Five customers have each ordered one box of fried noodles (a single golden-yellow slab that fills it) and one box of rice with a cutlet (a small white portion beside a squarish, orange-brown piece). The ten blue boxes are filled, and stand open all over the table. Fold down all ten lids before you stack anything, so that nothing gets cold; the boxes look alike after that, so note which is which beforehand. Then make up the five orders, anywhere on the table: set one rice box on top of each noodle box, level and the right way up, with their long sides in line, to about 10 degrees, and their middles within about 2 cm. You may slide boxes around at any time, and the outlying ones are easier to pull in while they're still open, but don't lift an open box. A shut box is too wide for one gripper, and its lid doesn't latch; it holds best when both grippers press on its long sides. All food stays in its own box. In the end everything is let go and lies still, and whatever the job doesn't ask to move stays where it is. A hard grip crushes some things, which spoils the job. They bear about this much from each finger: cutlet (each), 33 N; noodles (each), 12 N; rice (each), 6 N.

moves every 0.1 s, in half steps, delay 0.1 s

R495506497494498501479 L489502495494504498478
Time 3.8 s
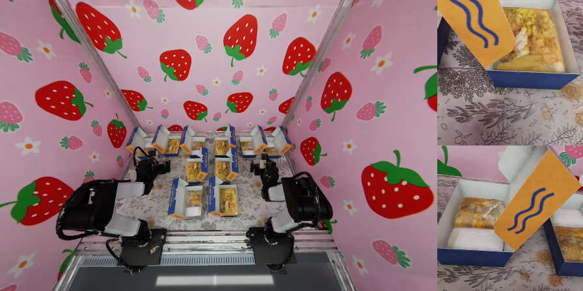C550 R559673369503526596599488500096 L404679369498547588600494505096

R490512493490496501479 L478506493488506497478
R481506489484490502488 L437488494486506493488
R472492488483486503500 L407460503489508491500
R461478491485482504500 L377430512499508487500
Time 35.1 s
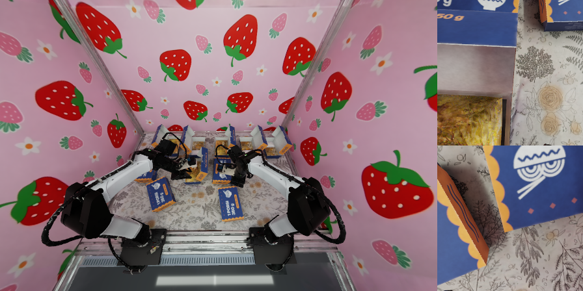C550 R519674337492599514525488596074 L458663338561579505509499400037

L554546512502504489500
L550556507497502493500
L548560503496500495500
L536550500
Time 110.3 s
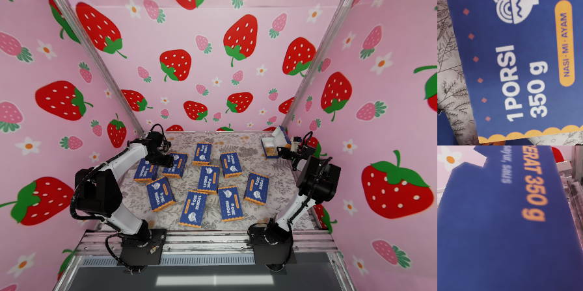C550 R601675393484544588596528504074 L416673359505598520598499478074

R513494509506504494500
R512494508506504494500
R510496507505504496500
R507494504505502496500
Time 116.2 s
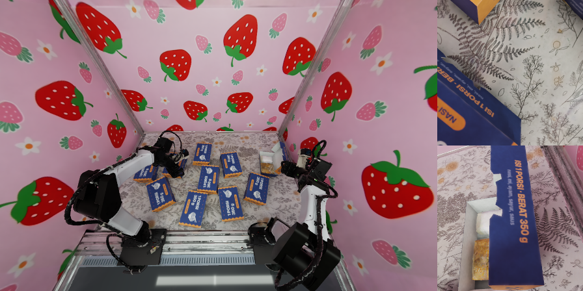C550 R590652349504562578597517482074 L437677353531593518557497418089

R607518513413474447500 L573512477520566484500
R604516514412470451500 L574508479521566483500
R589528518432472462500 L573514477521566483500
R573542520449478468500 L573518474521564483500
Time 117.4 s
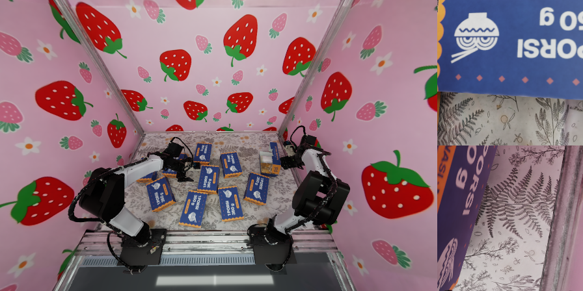C550 R595669359509593536597483519074 L457679348553584512497516401089

R425528527506480494500 L512522482493508496500
R443526520503486495500 L512522482493508496500
R475500519506494494500 L510518485494506498500
R496484517506498494500 L507512490496504499500
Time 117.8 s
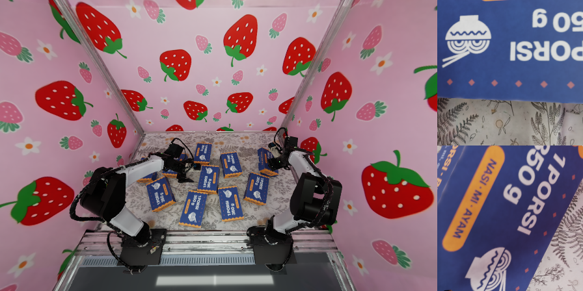C550 R579674362503593537593484533074 L458681347554584509495514401089

R508482513506502494500 L503504495
R511484512506504494500
R511484512506504494500
R511484512506502494500
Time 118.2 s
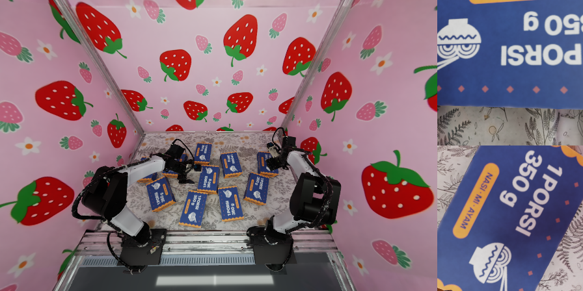C550 R578674362503593537593483533074 L459682346554584507493513401089

R511484512506502494500
R511484512506502494500
R511484512506502494500
R509484511505502496500
R508486510
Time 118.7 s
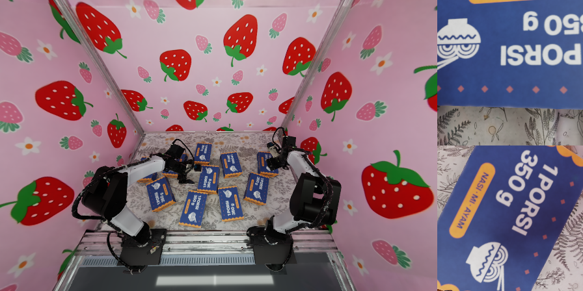C550 R579674362505592538593482533074 L459682346554584507493513401089

R504492508
R503498502
hold
hold
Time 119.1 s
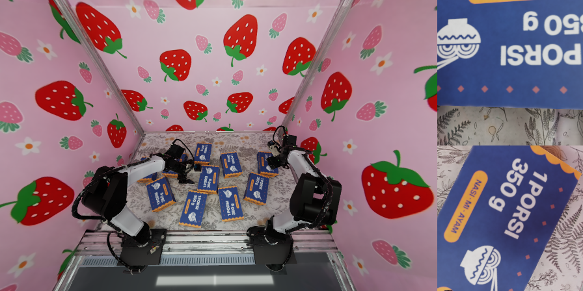C550 R580672364506592540593480532074 L459682346554584507493513401089

R483496496500486500460
R468492493502472501460
R435486486504446501460
R400486477508424503465
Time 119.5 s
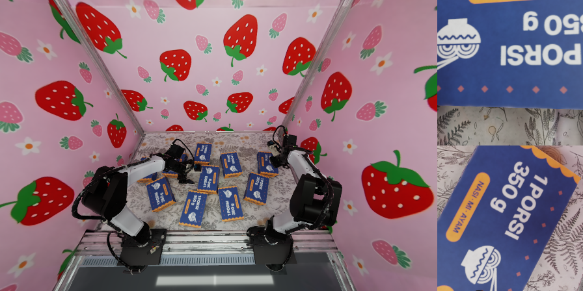C550 R579670364505591541591478536031 L459682346554584507493513401089

R370498464507406504475
R357512455507398504500
R356520453508396503500
R357520451511396505500
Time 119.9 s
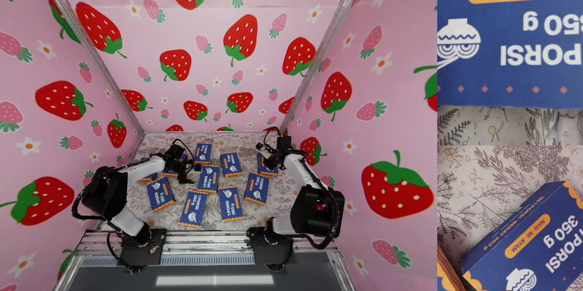C550 R561667361487588546568474569000 L459682346554584507493513401089

R360516455516398506500
R363512457520398506500
R363510457523398508500
R364508455525398509500
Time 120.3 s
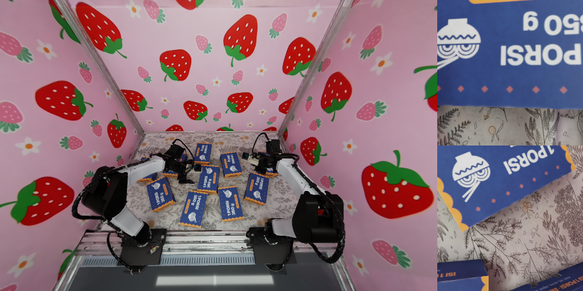C550 R541668356465584541528467590000 L459682346554584507493513401089

R365512458531400511500
R366516459534400513500
R372540461536402514500
R377560464538404515500
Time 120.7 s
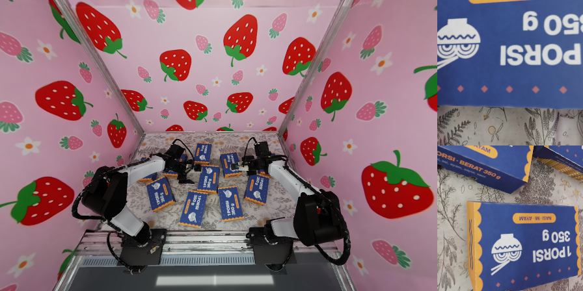C550 R521667351444576533485452586000 L459682346554584507493513401089

R390582460534410518500
R399588457531416518500
R426574460521436516500
R448560463509454511500
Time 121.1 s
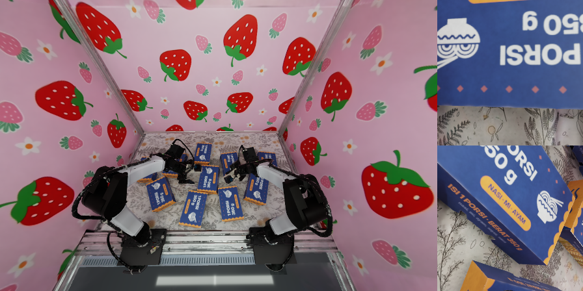C550 R505678347430569517455438565000 L459682346554584507493513401089

R471536471503472509500
R484524473498482506500
R493520474494488506500
R496524471491492503500
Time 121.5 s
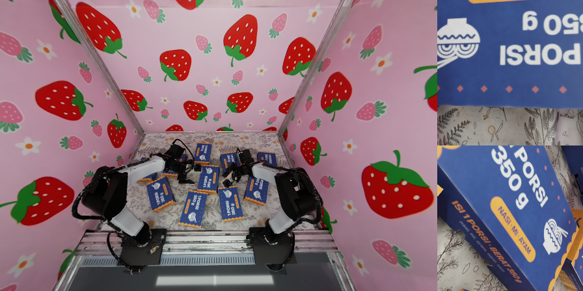C550 R500681346426566513450432554000 L459682346554584507493513401089

R497524469489492502500
R497526469487492501500
R499522473487494501500
R499516480490496501500
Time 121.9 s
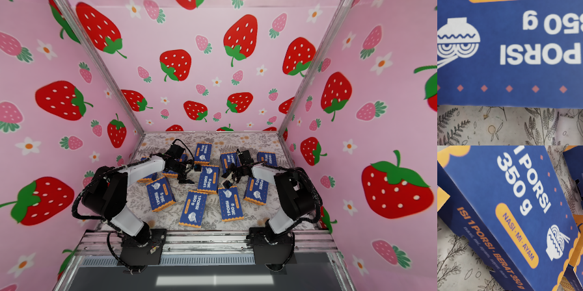C550 R500683345425565511449433553000 L459682346554584507493513401089

R502510487493498500500
R500504493
R501502496
hold
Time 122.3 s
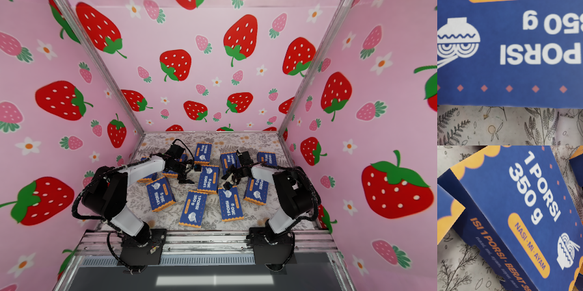C550 R500684343424565507449434555000 L459682346554584507493513401089

hold
hold
hold
R499508504502500501500 L503514507504500498500
R499518509504500501500 L506528513507500497500
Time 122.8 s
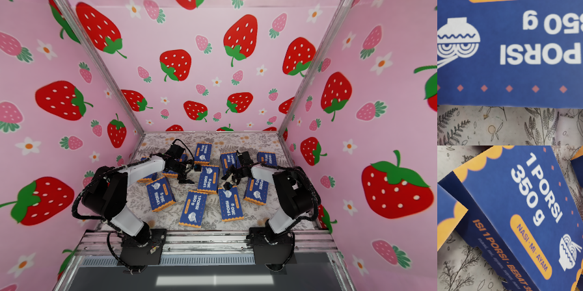C550 R500684343424565507448435555000 L459682346554584507493513401089

R496532509 L510550514505498496500
R492538512 L513564516505498496500
R485532512506502502500 L521560512504498498500
R479524513506502502500 L528546509504498498500
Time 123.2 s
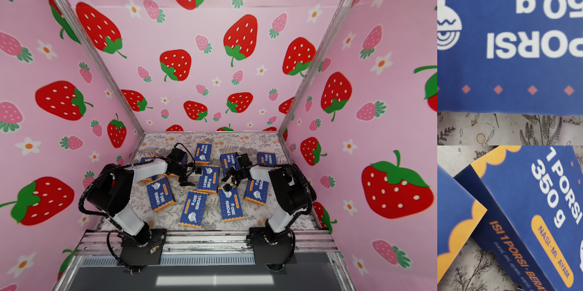C550 R499691342425566505448436556000 L459692345554584506493512401089

R482512512506502502500 L528522512504498498500
R488506514 L522510510
R496502514 L511504512
R498502513 L507504512
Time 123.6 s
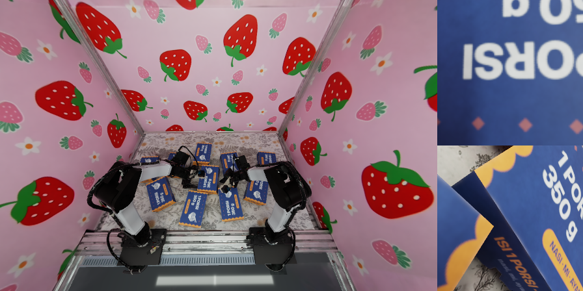C550 R497692341424565505448435555000 L462695344554584506492512401089

R499502512 L503504509
R501502510 L502506508
R501502510 L501506506
R501502510 L501506506
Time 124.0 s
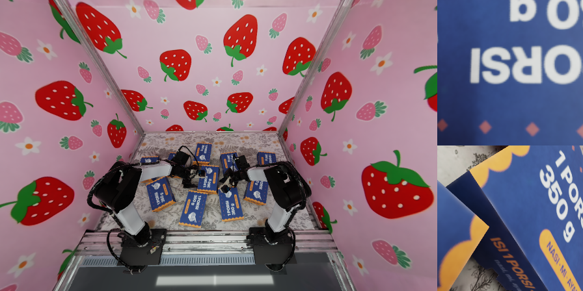C550 R496692342424564505448434554000 L463695345554584507493513401089

R502502508 L501504506
R503504507 L502502504
R502504504
hold
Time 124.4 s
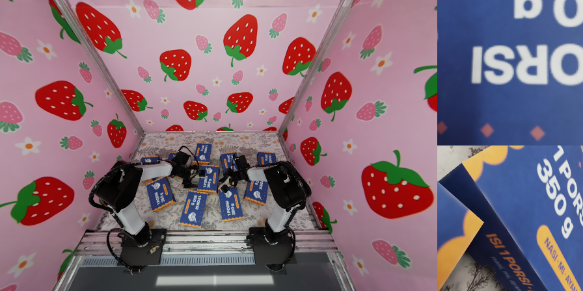C550 R496692343424565507449434555000 L463696345554584508494513401089

hold
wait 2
R493498500 L508498498
R484498502 L518498498
R482498502 L523498498499502497500
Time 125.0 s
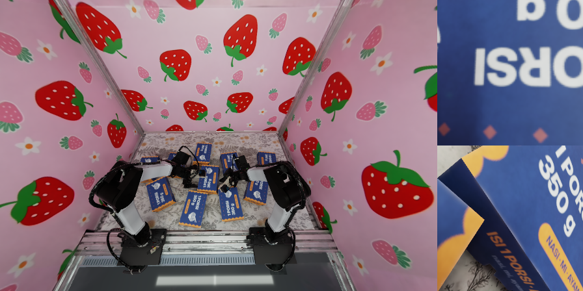C550 R496693343425565507448434555000 L463696345554584508494513401089

R485498504501498503500 L522496503502504494500
R487494506501498506500 L523488508504504491500
R484490506503496507500 L529478510506506487500
R466466504507490514500 L557446504509514472500
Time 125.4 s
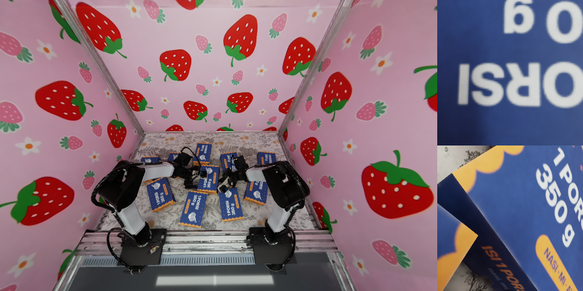C550 R495693342424565507448434555000 L465697344554584507493512401089

R450440503513482523500 L585416502513524458500
R438406502518478531500 L605374500517530446500
R427374502523472537500 L624334498522536435500
R426348499522472539500 L624306494523538433500
R426326496524470540500 L625284489524538432500
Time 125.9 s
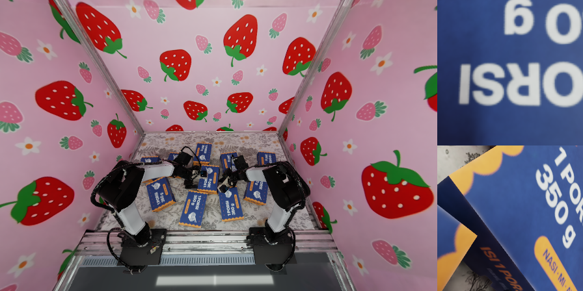C550 R495692342425566506448435556000 L465695344554584506493511401089

R426314496526470541500 L621272487524538432500
R428314493526470541500 L618272485523538433500
R430326494524470540500 L617284486521538432500
R430334494524470540500 L616294488521540432500
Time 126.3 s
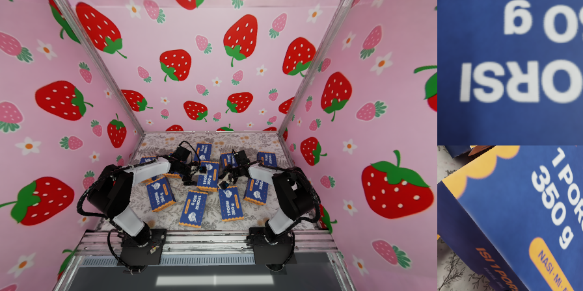C550 R495680342425566506448435556000 L465683344554584506492512401089

R426360518522470539500 L609320510519540431500
R420380541522468539500 L602342531519542431500
R410400577522468539500 L593360566518540430500
R406420598516468537500 L587382586512540428500
